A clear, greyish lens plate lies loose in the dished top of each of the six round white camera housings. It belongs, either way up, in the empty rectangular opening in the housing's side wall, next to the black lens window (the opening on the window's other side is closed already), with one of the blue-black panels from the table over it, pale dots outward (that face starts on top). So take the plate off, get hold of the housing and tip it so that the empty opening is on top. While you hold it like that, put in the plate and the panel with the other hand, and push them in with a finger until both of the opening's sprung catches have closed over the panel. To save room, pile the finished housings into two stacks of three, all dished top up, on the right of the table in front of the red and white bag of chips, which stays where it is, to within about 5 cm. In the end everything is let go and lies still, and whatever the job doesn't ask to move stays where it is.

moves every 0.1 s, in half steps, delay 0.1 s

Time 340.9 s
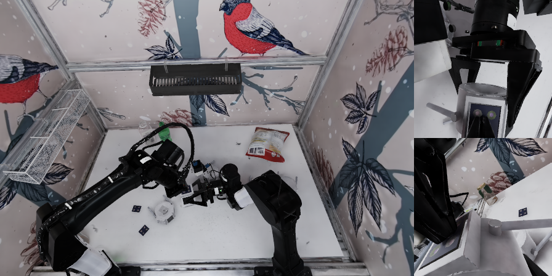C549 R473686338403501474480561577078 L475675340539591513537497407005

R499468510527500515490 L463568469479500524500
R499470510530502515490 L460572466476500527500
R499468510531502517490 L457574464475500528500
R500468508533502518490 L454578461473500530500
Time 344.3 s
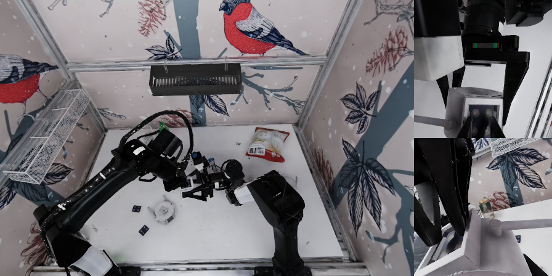C549 R473672341404493474473535590078 L477661339542590511534496406026

R538582493447526462490 L421484495504540510500
R537568503453530465490 L423514481497536511500
R541556521464536468490 L435536469497540509500
R550574532464540465490 L446548466499544504500
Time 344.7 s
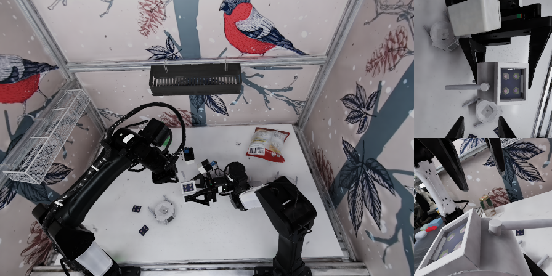C549 R477672337402497479479539590078 L467658342538592508522500402034

R555594529460542461490 L449552466501544501500
R560598525460542458490 L453556479504542499500
R560600522461540456490 L459560485506544497500
R561604518463538455490 L466560486507542496500
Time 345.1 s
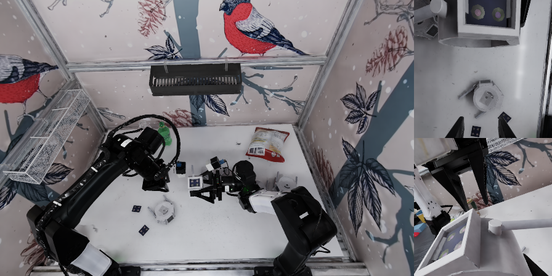C549 R484670341400502496497537593078 L458669338533594499505497400034

R564610515461538454490 L469564489507544496500
R567616509460536449490 L472568489507544496500
R567618507460534449490 L474564492507542496500
R571620502459532448490 L477568492507542496500
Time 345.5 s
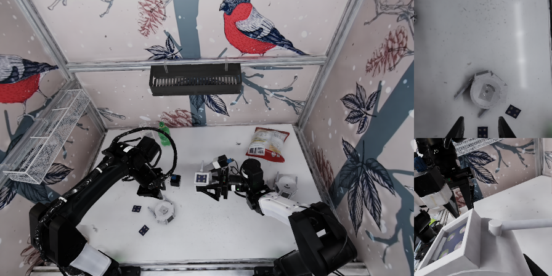C549 R491670345402512514517532593078 L452681337529595492486496401034

R571620499460530447490 L482574493507542496500
R569616495459528448490 L483578492506540497500
R576610497461526442490 L484584490503540500500
R585604497464526437490 L484590490500540503500
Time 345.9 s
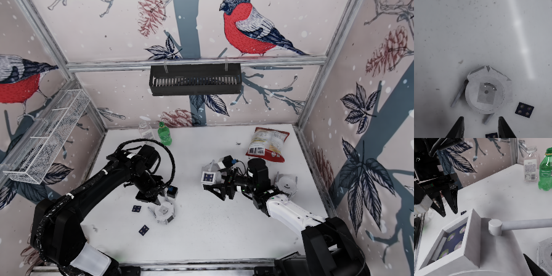C549 R499674349408526528535528590078 L449692336528595489469499405034

R593604494464524431490 L489566492499530501500
R597610484463520430490 L491540494499520501500
R599616477457516427490 L493514496501510499500
R600618470456514425490 L493508493499506499500
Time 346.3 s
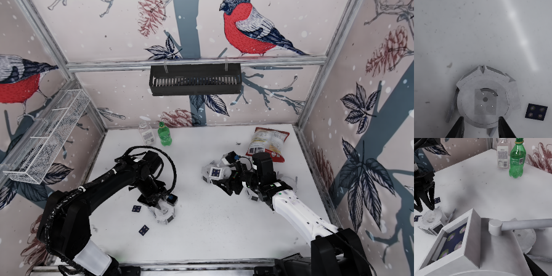C549 R508675355420545541551513585078 L448700336525596486456498410034

R600614464453508425490 L493508490
R602616460448504424490 L493508487
R582614451446502441490 L493508487
R582614443443500441490 L496506487
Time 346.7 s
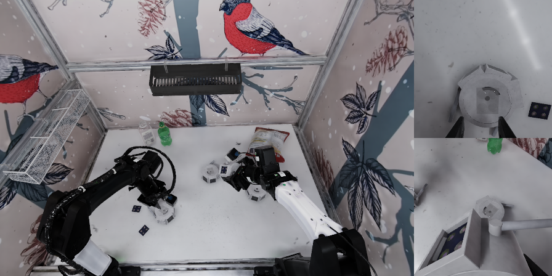C549 R519678360438564546558497582078 L448701336525596487455499411034

R586610439442498440490 L497502492
R593604443440494435490 L500500494
R599600443440492433490 L500500494
R600600433434488433490 L500500494
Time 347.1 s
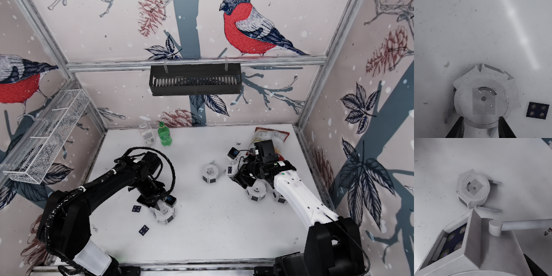C549 R527682363455578543556488582078 L447702336525596486454498411034

R598600426433484434490 L501498496
R581590417436488448490 L501498496
R576586412435488452490 L503498497
R570578409433488457490
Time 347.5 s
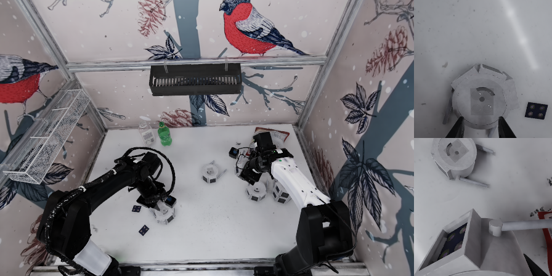C549 R535687367473589536548481585078 L447702335524596485454498411034

R570574415433488460490
R560570410438490467490
R557570405438492469490
R550566403438492472490
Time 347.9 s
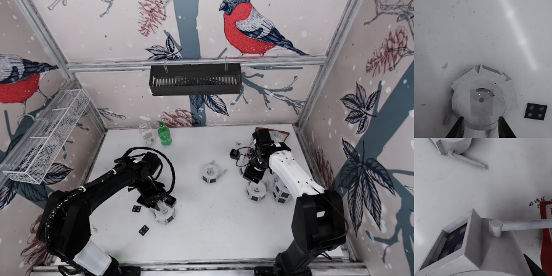C549 R541690368484594529542480589078 L447702335525596485454498411034

R549564408438492472490
R550564406438492472490
R550564403438492472490
R550562401436494474490
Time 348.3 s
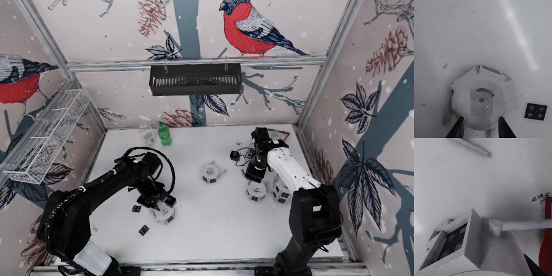C549 R543693369490596524536481591078 L448702335525596485454498411034

R544556401440496478490
R540550402442498482490
R536546401445500485490
R533546401445500485490
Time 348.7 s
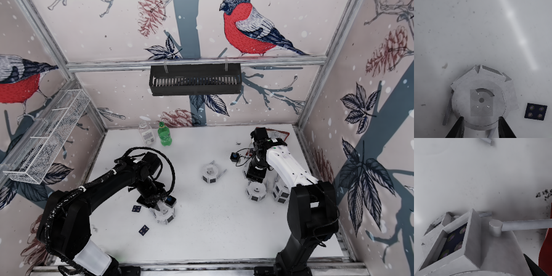C549 R545694369494597522533482592078 L448702335525596485454498411034

R532548399446500486490
R530548401446500486490
R528542404448502488490
R523532408453502490490
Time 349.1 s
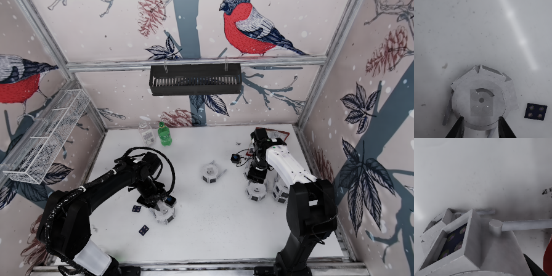C549 R546696368496598518533484593078 L448702335525596485454498411034

R518518416462500493490
R512508425466500495490
R509506433470500496490
R507506442475500497490
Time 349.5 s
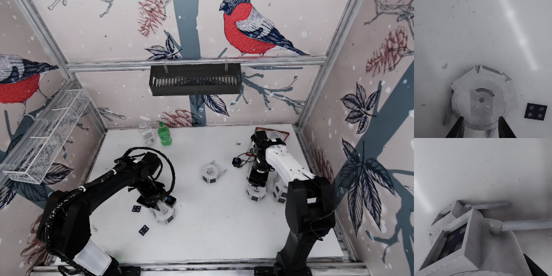C549 R548699363499600508533492594078 L448702335525596485454498411034

R505504455480500497490
R503504463484500499490
R501502473489500500490
R500500483493500499490
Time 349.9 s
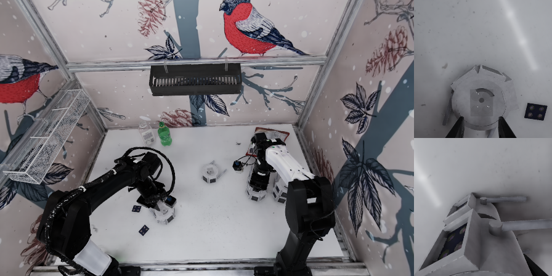C549 R549700358500600501533499594078 L448702335525596485454498411034

R500498492
hold
hold
R497498503
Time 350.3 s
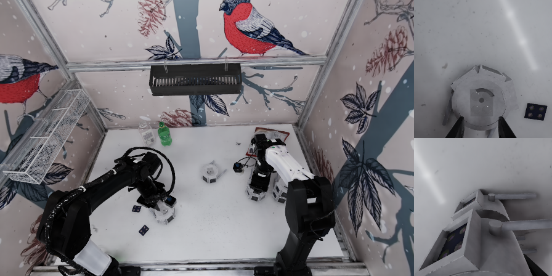C549 R549700356501600498533502594078 L448702335525596485454498411034

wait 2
R500498503
R501498504
R501498504
hold
R499504504 L501510499
R499508504 L504518499
R499510504501498501490 L504524499503498500500
R499510504 L504520501
R497514503 L506520503
R497518503 L506518506
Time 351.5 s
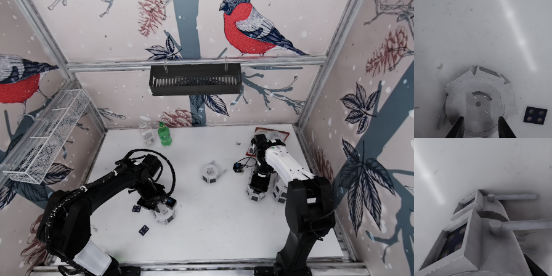C549 R549701357501600498533501594078 L447704334525596484456497410034

R499520501 L504518504
R500520503 L504516501
R499522504 L504514501
R497518503 L504512501
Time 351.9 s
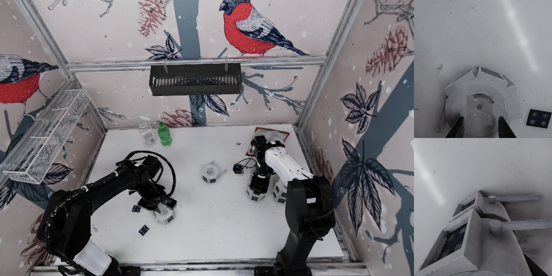C549 R549703356501600498533501594078 L447706334525596485456498410034

R497514503 L503508503
R497510503 L503508503
R499510504 L503508503
R497510503 L503508503
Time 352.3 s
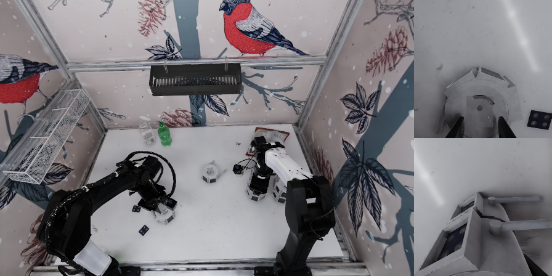C549 R549704357501600499533501594078 L447706334525596486456498410034

R499508501 L503506500
R497508500 L501506499
R499508499 L499504499
R499504499 L499504499
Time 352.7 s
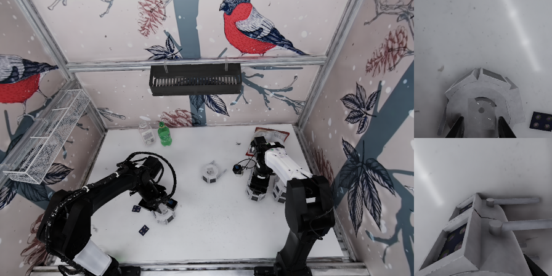C549 R549704357501600499533501594078 L448707334526596486456499410034

hold
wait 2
L499508499
L499514499
L497518497
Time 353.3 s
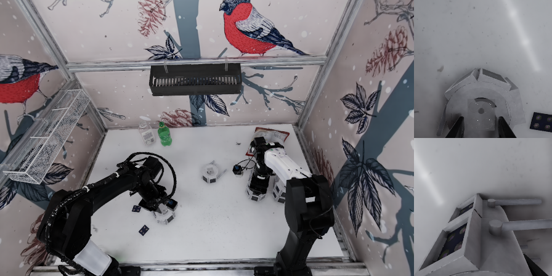C549 R549705357501600499532501595078 L448707334526596486456499410034

L497518500
L499512501
L500508503
L500506503
